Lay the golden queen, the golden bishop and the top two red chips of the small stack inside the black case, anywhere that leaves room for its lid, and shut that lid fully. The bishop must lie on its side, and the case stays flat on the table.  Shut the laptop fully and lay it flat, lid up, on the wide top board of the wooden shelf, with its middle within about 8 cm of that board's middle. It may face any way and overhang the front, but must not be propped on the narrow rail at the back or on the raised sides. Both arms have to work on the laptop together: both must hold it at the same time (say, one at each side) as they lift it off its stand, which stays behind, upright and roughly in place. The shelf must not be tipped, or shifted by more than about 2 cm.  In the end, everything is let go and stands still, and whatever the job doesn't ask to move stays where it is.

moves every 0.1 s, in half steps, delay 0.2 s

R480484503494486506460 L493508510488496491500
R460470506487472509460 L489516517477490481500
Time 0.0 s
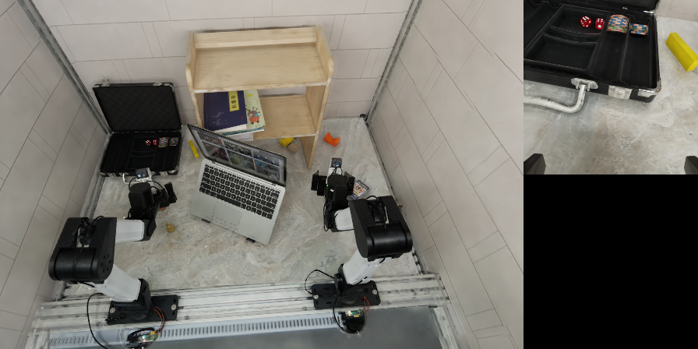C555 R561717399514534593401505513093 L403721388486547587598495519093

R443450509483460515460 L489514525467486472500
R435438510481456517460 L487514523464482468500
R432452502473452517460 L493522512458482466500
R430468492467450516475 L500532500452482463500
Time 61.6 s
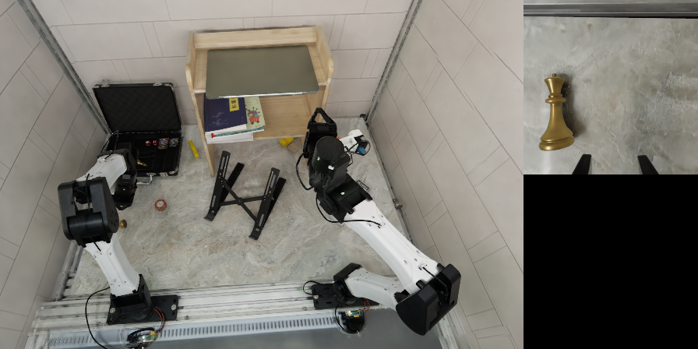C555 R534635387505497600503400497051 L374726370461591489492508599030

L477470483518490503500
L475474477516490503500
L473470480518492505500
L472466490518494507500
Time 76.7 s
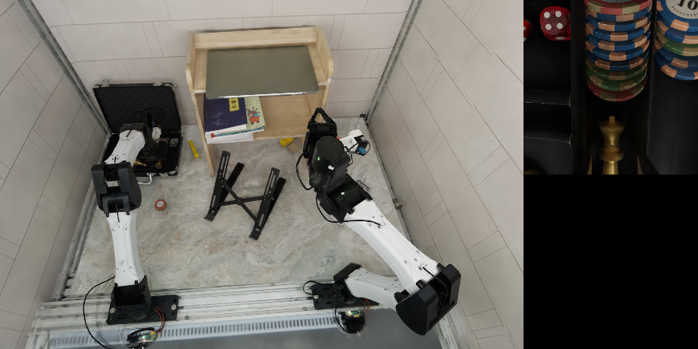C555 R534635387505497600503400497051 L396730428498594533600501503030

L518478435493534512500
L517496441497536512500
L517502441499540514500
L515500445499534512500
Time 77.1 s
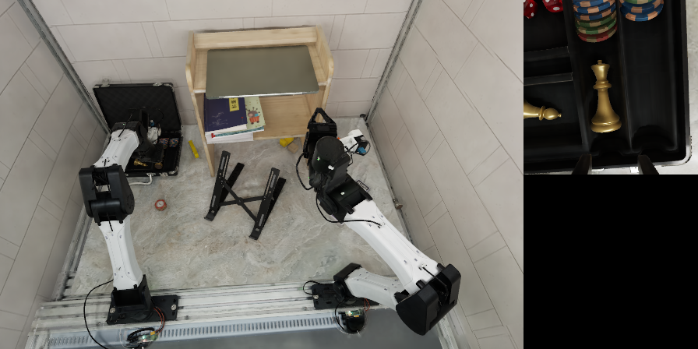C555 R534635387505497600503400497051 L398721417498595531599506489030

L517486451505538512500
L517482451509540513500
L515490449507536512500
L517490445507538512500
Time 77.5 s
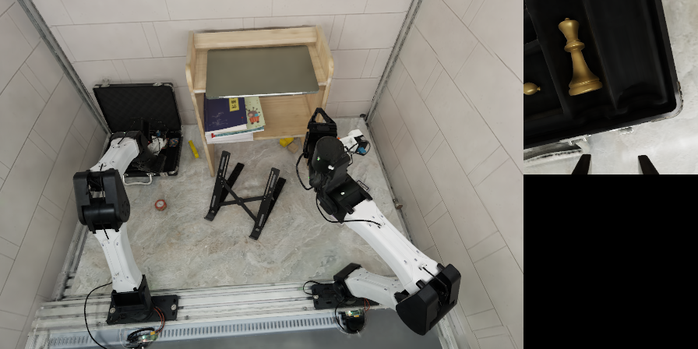C555 R534635387505497600503400497051 L400722405499596528595510472030

L517490445509540513500
L517492445507536512500
L517496443507538512500
L515500447507538512500
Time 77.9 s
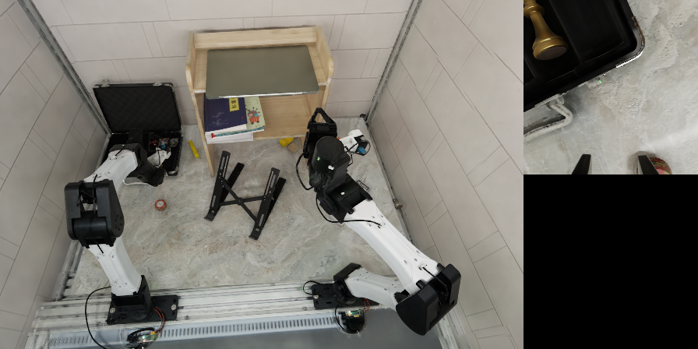C555 R534635387505497600503400497051 L403722393498596528588515455030

L513508445505536512500
L508512456505532510500
L508514470505528510500
L505516478506522508500
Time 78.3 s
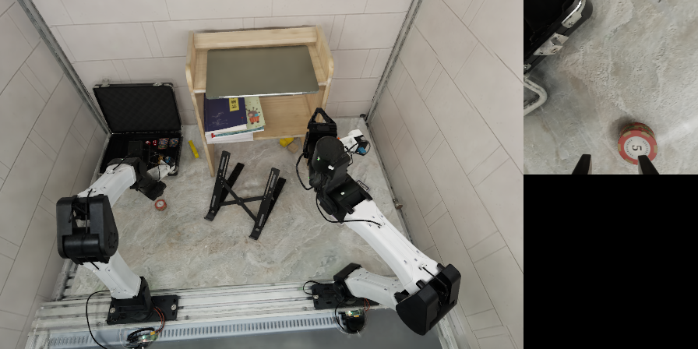C555 R534635387505497600503400497051 L405722382498596529578520441030

L505514484504518506500
L503510486504516504500
L503508490506514504500
L503508490504512504500
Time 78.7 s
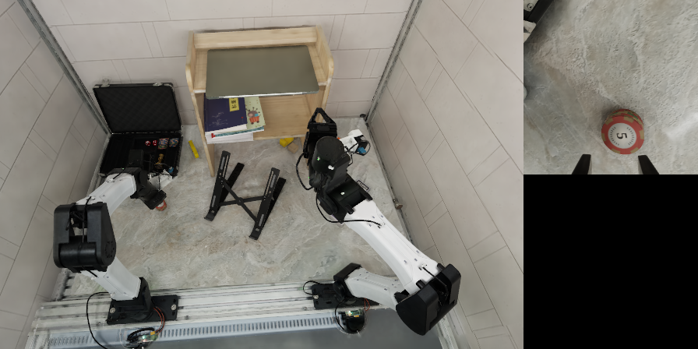C555 R534635387505497600503400497051 L405725377498595530571522433030

L503508490504510504500
L505508490504510502500
L504506492504508502500
L504502496504508502500
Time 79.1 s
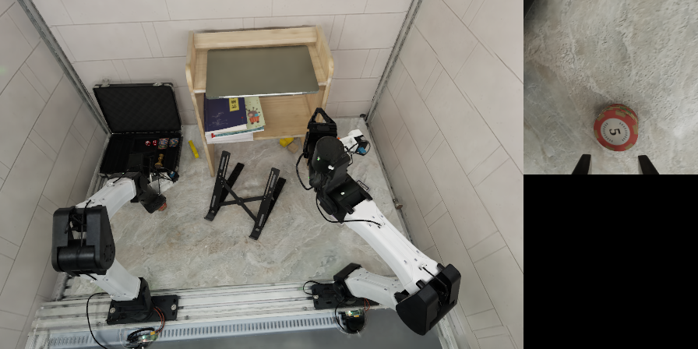C555 R534635387505497600503400497051 L405727375497595530568524430030

L504500502504506500500
L504500502
hold
hold
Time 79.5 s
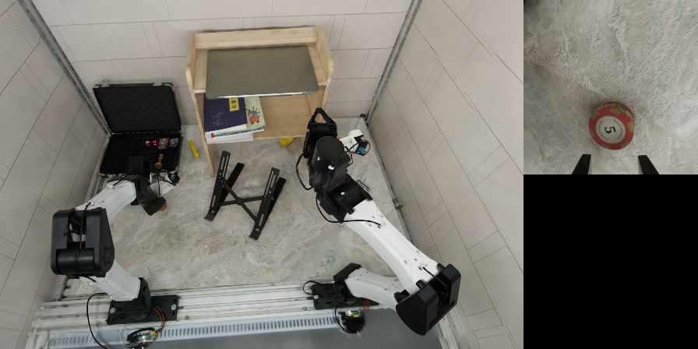C555 R534635387505497600503400497051 L405727374497595531565525429030

hold
hold
hold
hold
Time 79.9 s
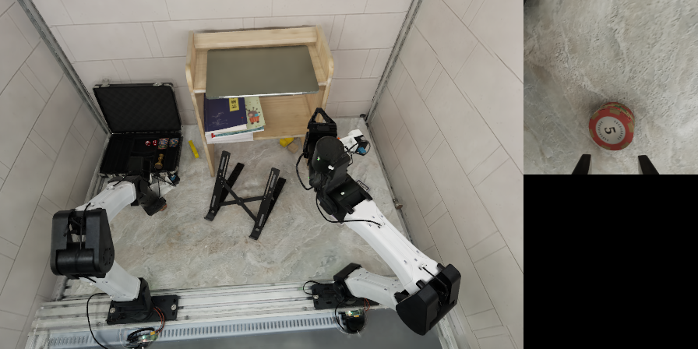C555 R534635387505497600503400497051 L405727374497595532565526428030

hold
L504516506498500498526
L503528510498500498526
L503532512498500500514
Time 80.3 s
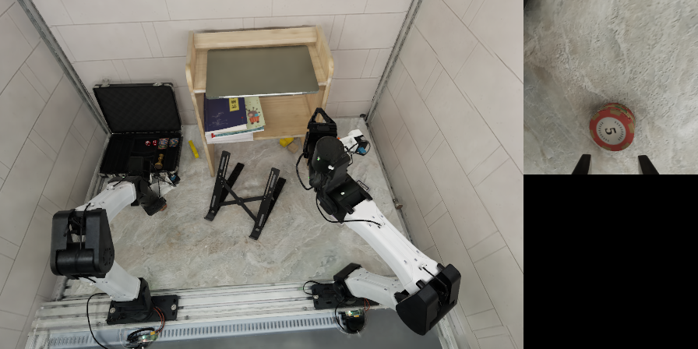C555 R534635387505497600503400497051 L405727374497595532565526428030

L502542508
L502540508
L500536508
L498528506
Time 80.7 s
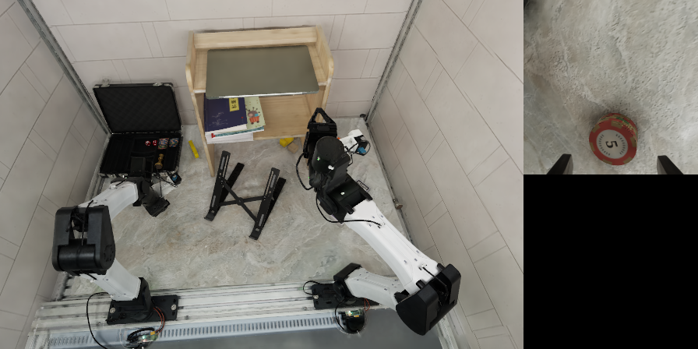C555 R534635387505497600503400497051 L406730376498594533564527428056

L498528504
L498530504
L498534504
L498536502
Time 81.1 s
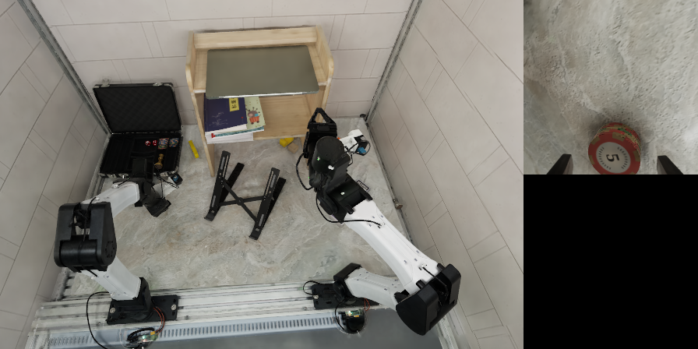C555 R534635387505497600503400497051 L406732377498594534564527428056

L498528500
L498522500
L498518498
L498518498
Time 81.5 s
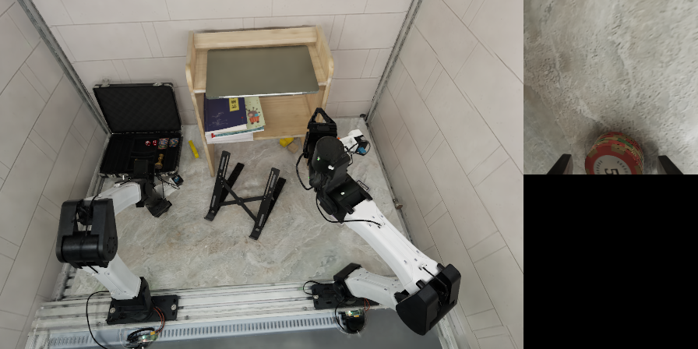C555 R534635387505497600503400497051 L406735378498594534564527428056

L498520496
L498520496
L498516496
L498508498
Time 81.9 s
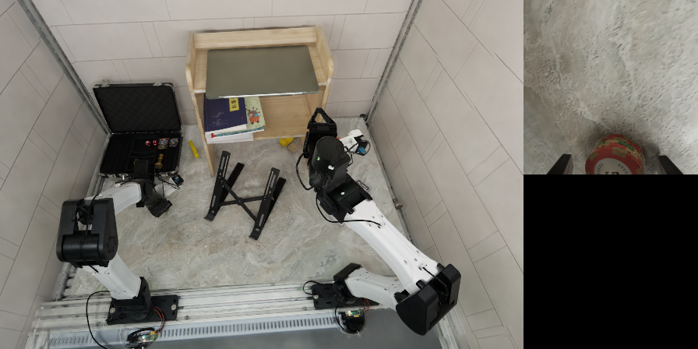C555 R534635387505497600503400497051 L406735378498594534564527428056

L498508498
L498508496498498500460
L500508492498498500460
L500504494498498500463
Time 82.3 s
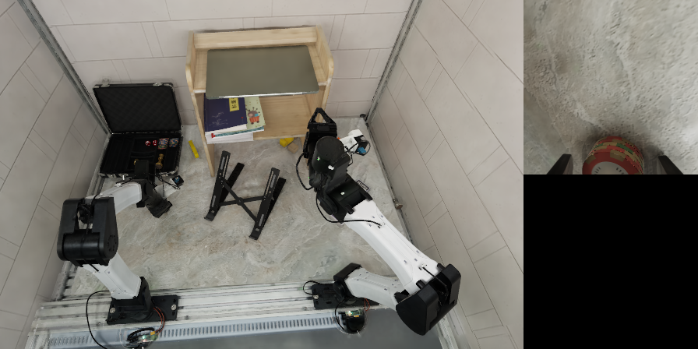C555 R534635387505497600503400497051 L406736378498594533564526428047

L500504494498498500464
L500504494498498500464
L500504494
L500496494
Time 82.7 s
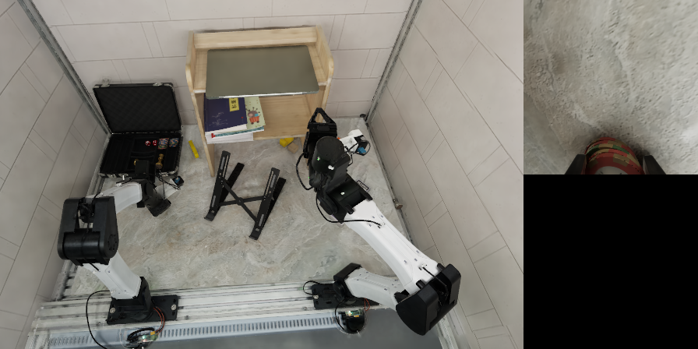C555 R534635387505497600503400497051 L406736378498595533564526428037

L500488494
L500478492
L500468492
L501452484
L501434480
L501436488
L500446498506498500490
L500464502
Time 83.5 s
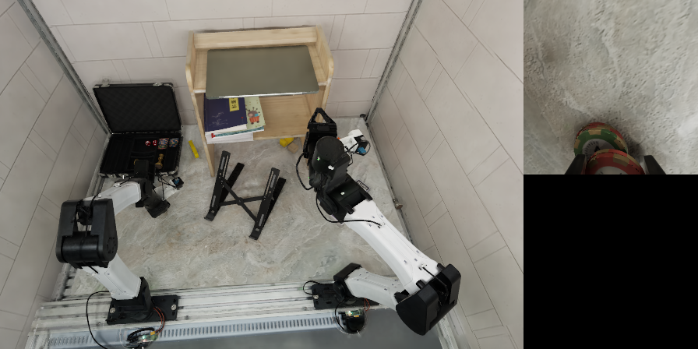C555 R534635387505497600503400497051 L406734375498596529564524427037

L500472502
L500472504506498500490
L500470508506498500490
L498472508508498500490
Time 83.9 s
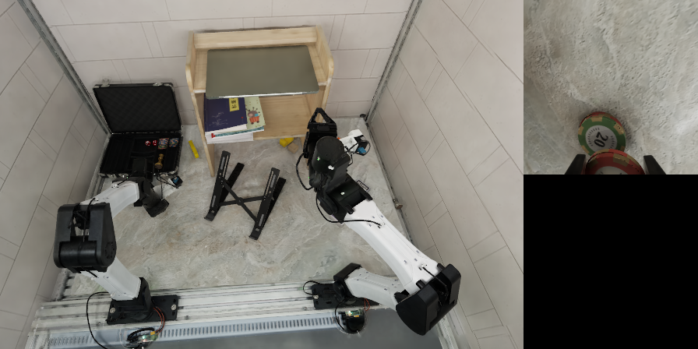C555 R534635387505497600503400497051 L406732374498596529564524427037

L498480508506498500490
L498492502
hold
hold
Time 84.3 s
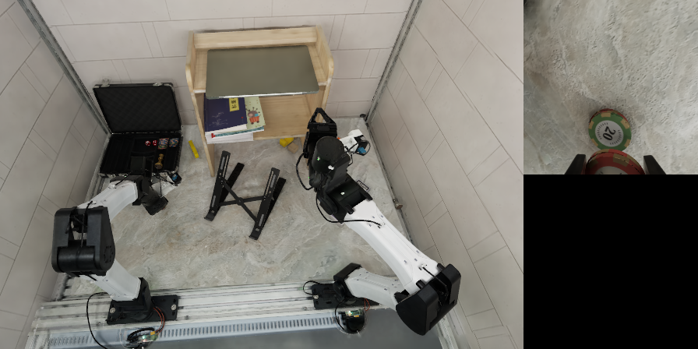C555 R534635387505497600503400497051 L406728375498595532564526428037

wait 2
L498490528498502498490
L499478556
L502472578494504496490
L504482576490506493490
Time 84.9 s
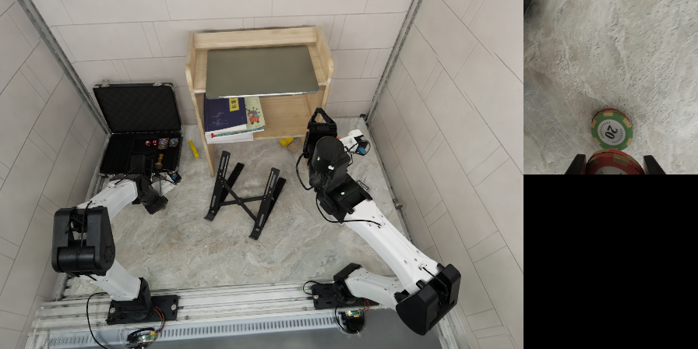C555 R534635387505497600503400497051 L406726377498595532564526428037

L506492564484508491490
L507496558482508491490
L505500558484510491490
L505502560484510491490
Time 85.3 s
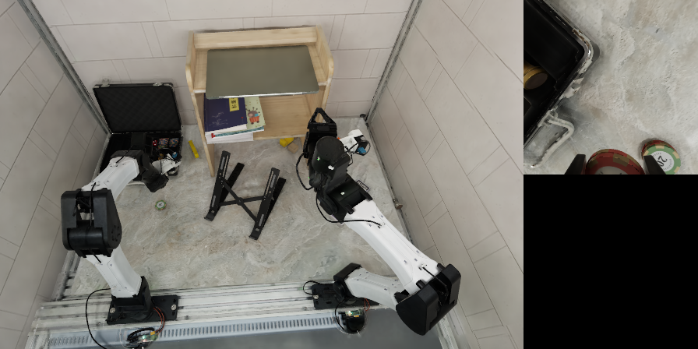C555 R534635387505497600503400497051 L406719393499594534564527428037

L503508560482510491490
L504514564485510489490
L504522564485510489490
L505528558485510489490
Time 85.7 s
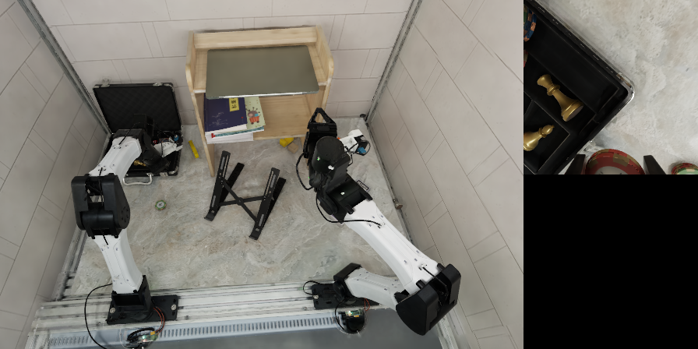C555 R534635387505497600503400497051 L407715408502594533563524426037

L505542558485510489490
L505552556487510489490
L504556544487510489490
L503568526487508489490
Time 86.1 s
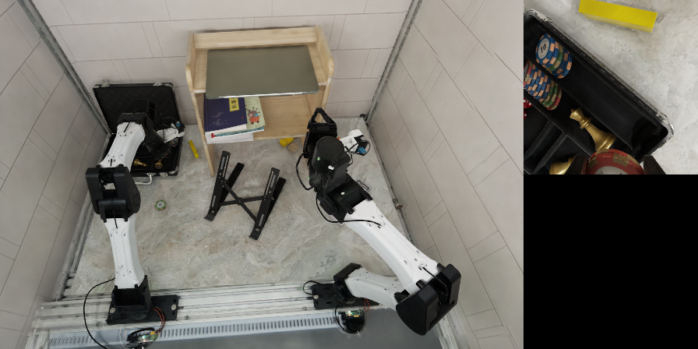C555 R534635387505497600503400497051 L407714423506594533561522424037

L503570510486508491490
L504570502488506491490
L502556502492506494490
L502552502494506494490
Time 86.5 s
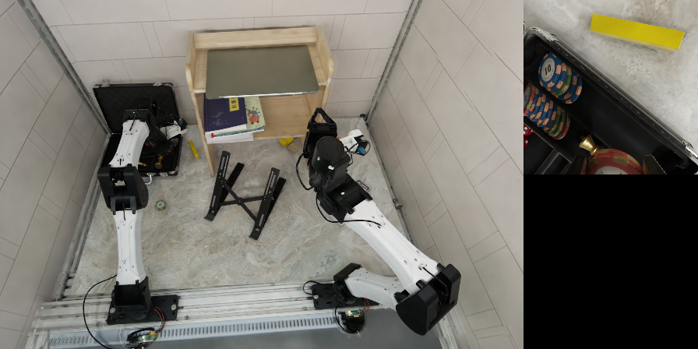C555 R534635387505497600503400497051 L408720429508595530560519423037

L502550504496506494490
L500556502494504494490
L500562500494504496490
L500562500494504496490
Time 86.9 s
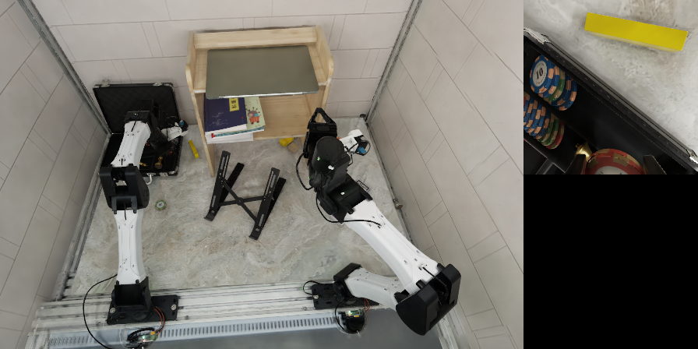C555 R534635387505497600503400497051 L408722429509595530560518422037

L500562500494504496490
L498554502496504496490
L498548502496504496490
L498544500496504496490
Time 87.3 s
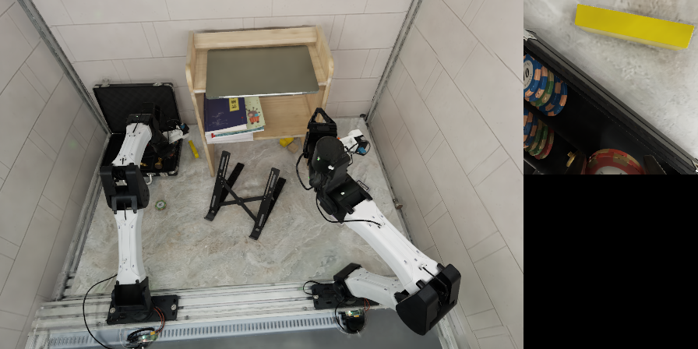C555 R534635387505497600503400497051 L408726429510595529560518422037

L498540500496504496490
L498540498494504496490
L498538496494504496490
L500538496494504496490
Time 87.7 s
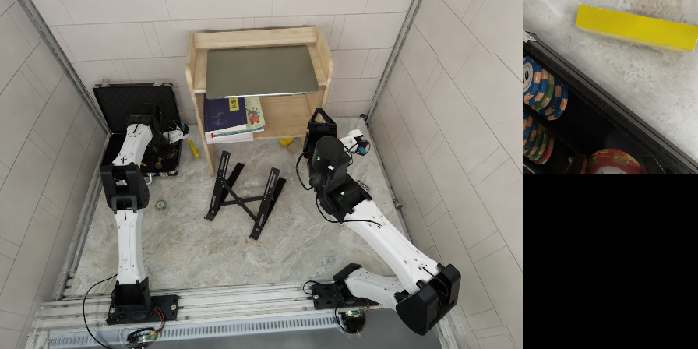C555 R534635387505497600503400497051 L408727430509595530560518422037

L500536496494504496490
L500526496
L502514498
L502510498
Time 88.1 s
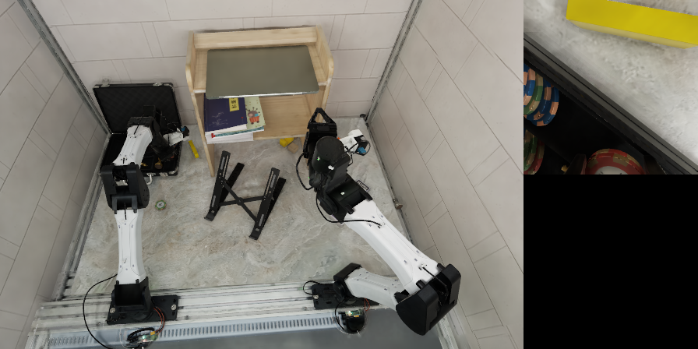C555 R534635387505497600503400497051 L408730430511595528559516421037

L504510498
L502510498
L502510498
L502508498
L502508496
L502508496
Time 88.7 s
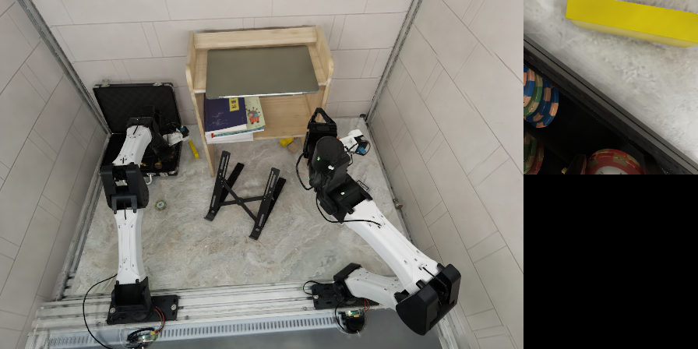C555 R534635387505497600503400497051 L407731430512595528559516421037

L504508496
L504508496498500500514
L502508496498500500514
L502508496498500500513
L507512488494500500500
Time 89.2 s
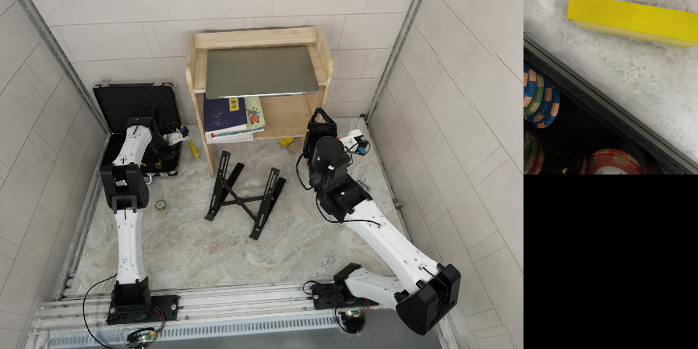C555 R534635387505497600503400497051 L407730431512595529559517421043

L507510488494500500500
L505510488494500500500
L505484486
L503454484
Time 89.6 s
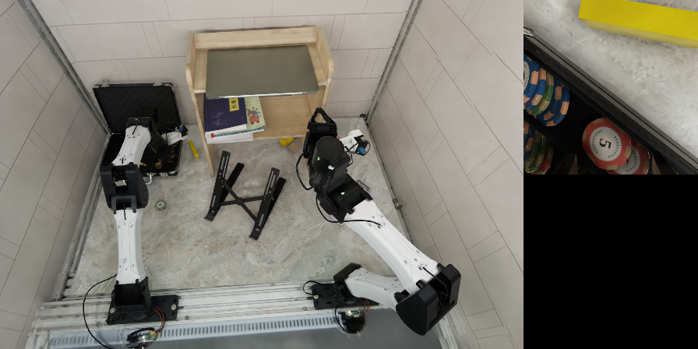C555 R534635387505497600503400497051 L406730431512595530559518421050

L496424492502500502500
L490396501510500503500
L473372525530500506500
L456362544545500511500
L445366547553500513500
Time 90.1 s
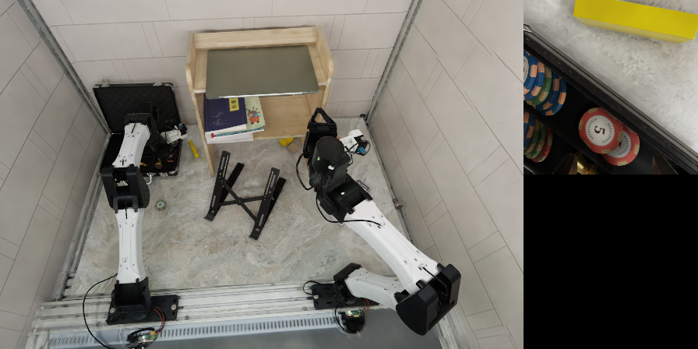C555 R534635387505497600503400497051 L406725430512595528559516421050

L449368547551498511500
L459366550549498511500
L457352560557498511500
L451348557565498514500
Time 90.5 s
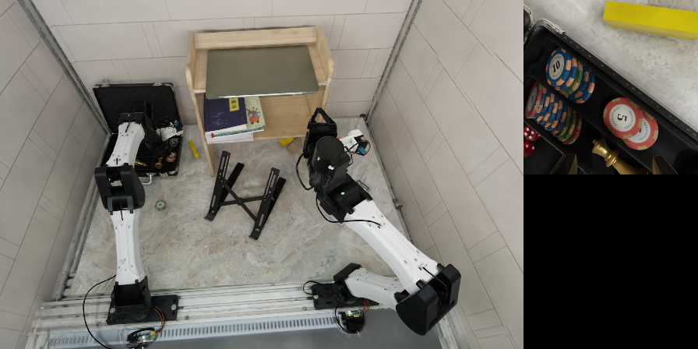C555 R534635387505497600503400497051 L402721432510593536558524422050

L453358548557496513500
L460360544551496511500
L455344556559496513500
L464362542551498511500
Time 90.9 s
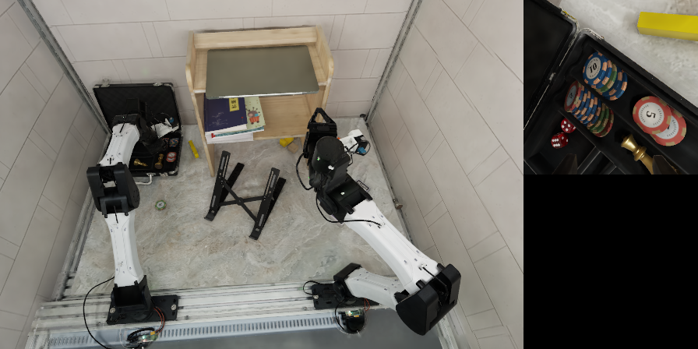C555 R534635387505497600503400497051 L399718435509588546557533425050

L454348542559496513500
L458352538553496511500
L466360532547496511500
L462344540557496511500
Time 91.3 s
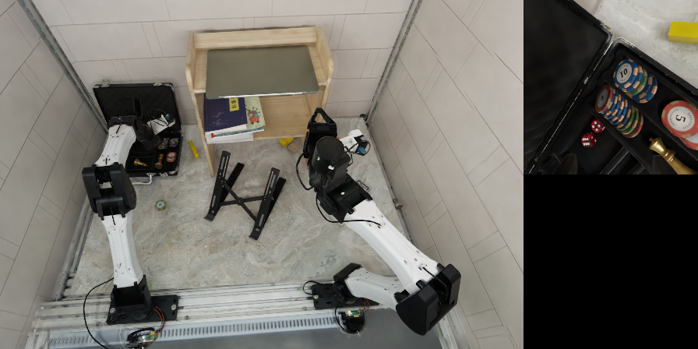C555 R534635387505497600503400497051 L396712439506581558556545430050

L468358530549496511500
L456340534559496513500
L460344532555496511500
L467354524549498511500
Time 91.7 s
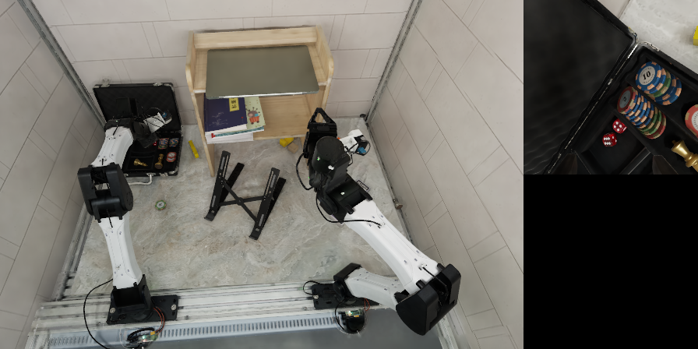C555 R534635387505497600503400497051 L393709442504575566555554436050

L462340528557498511500
L471348524551498511500
L473354521546498509500
L479360517540498508500
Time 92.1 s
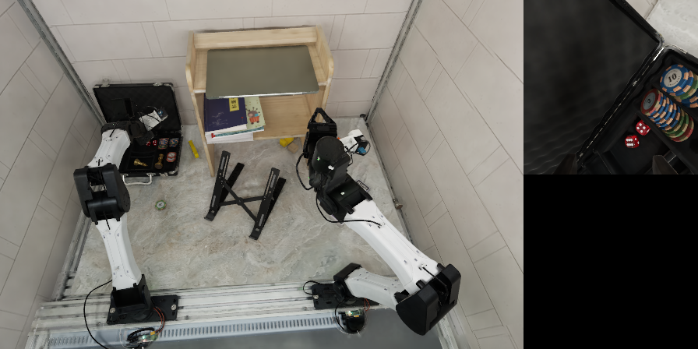C555 R534635387505497600503400497051 L390705445502568573554561441050

L469346518551498511500
L469348514550496509500
L471352512546496509500
L477356511542496508500
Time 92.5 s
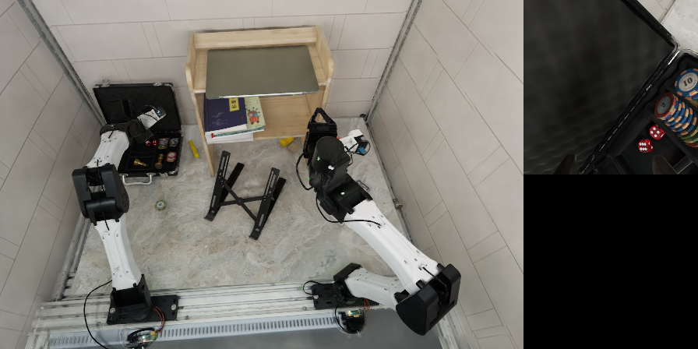C555 R534635387505497600503400497051 L388703446502562578552566446050

L471340514553498511500
L473346511549498511500
L473350511546498509500
L477356509540496508500
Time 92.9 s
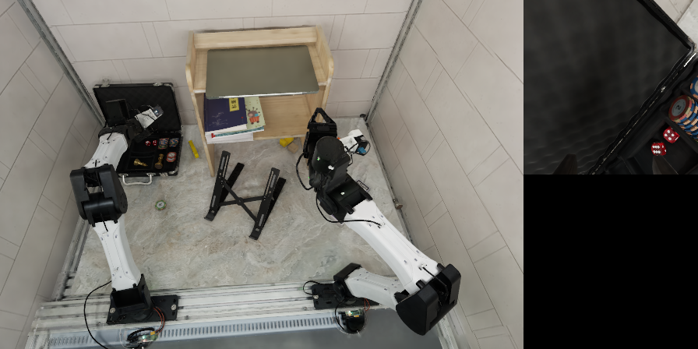C555 R534635387505497600503400497051 L386700448501557582552570451050

L469340508553496511500
L472344506549496511500
L474350505545496511500
L478352503541496510500
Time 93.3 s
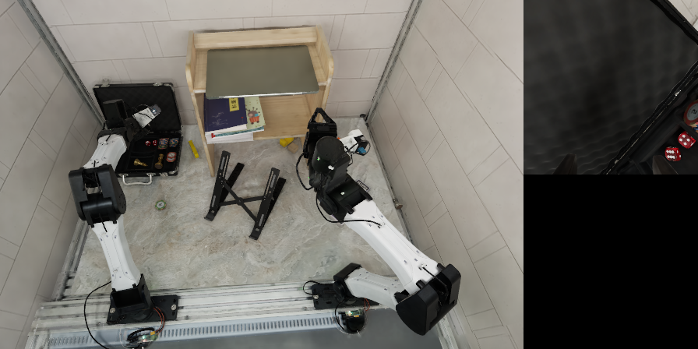C555 R534635387505497600503400497051 L385698449500552586551573455050

L472336506553498511500
L472342502549498511500
L474346501545496511500
L478354497539496510500
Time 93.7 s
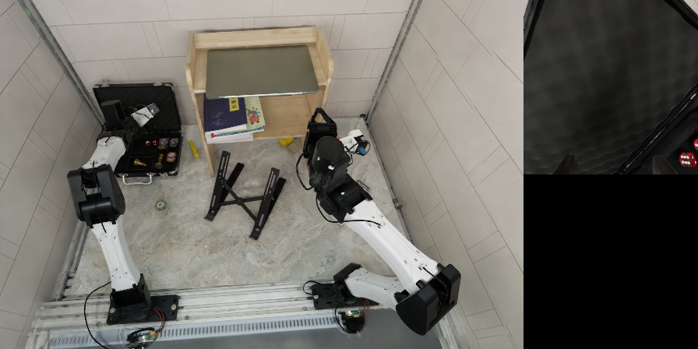C555 R534635387505497600503400497051 L383695450499544590550578462050

L486360495536496508500
L488364493534496508500
L488366493534496508500
L488376493532496508500
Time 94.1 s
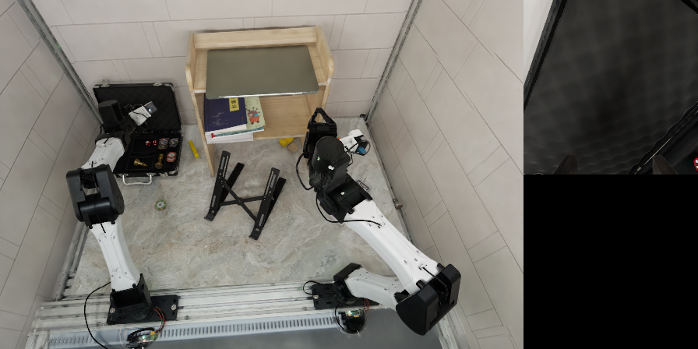C555 R534635387505497600503400497051 L382693451499540592549580466050

L488404493524498505500
L490446495514498503500
L494488500
L500512502
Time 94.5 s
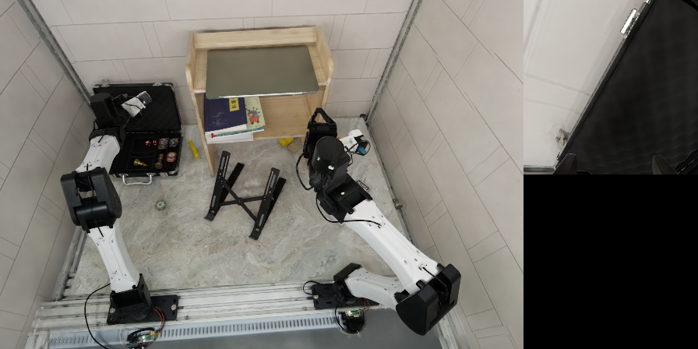C555 R534635387505497600503400497051 L380676451497527596547586478050

L502516502
L502514502
L502514502
L502514502
L502514502
L502514502
L502514502
L502512502
L502512502
L502512502
L502510502
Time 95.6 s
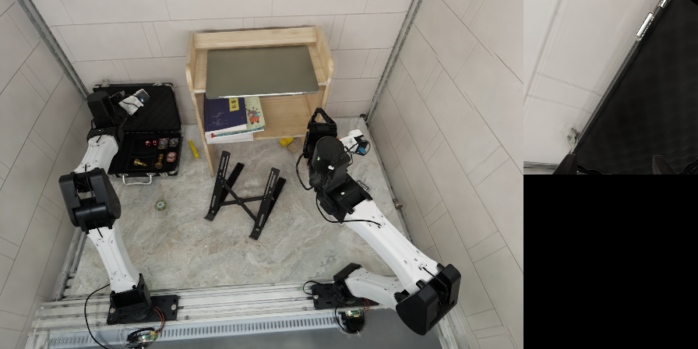C555 R534635387505497600503400497051 L380675450496525597547586480050

L500508502
L500504502
hold
hold
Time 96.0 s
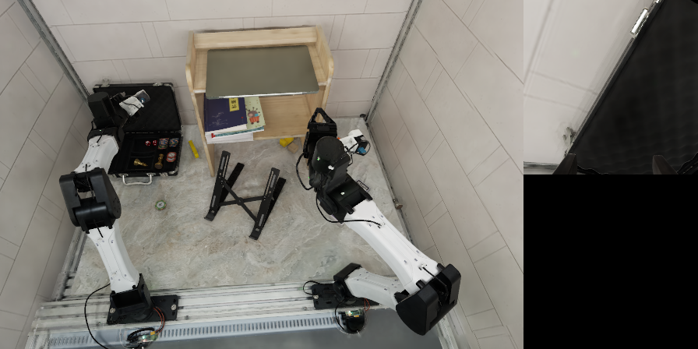C555 R534635387505497600503400497051 L380676450496526596547586478050

L502496500
L502494500
L495500518505502514485
L490504534508504529485
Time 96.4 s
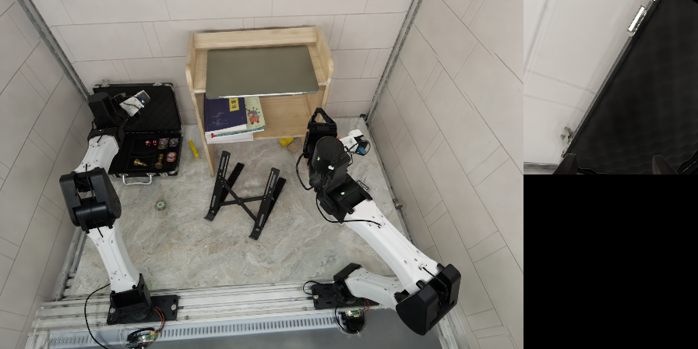C555 R534635387505497600503400497051 L380677450496527596547585478050

L487508547514506543492
L485508551515508551500
L483498551519508555500
L481486553523508557500
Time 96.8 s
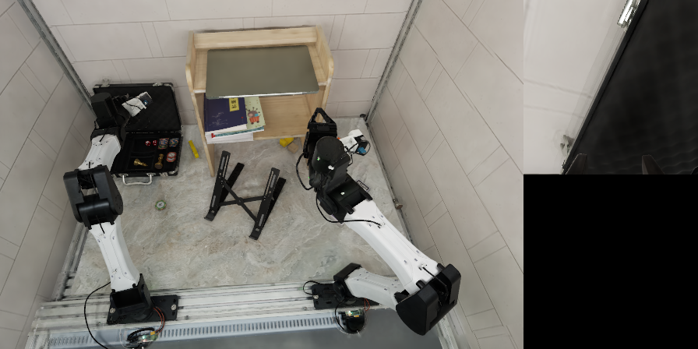C555 R534635387505497600503400497051 L378680455496525597537590478036

L485478551521508553500
L489478547520506545500
L492480542516504537500
L494482534513504527500
